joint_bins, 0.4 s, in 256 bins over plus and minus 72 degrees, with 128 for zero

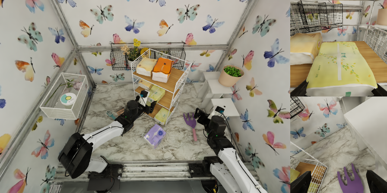R joints 3 39 22 -1 10 29, 296 -318 196, 94 -11 -32, -25 -88 -41, 89. L joints -40 80 46 27 0 0, 358 26 272, 78 -61 -11, -62 -79 0, 71. Camera -118 60 878, 63 0 -77, -1 -100 -1

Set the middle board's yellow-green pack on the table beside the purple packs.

128 128 128 128 128 128 255 128 128 128 128 128 128 183
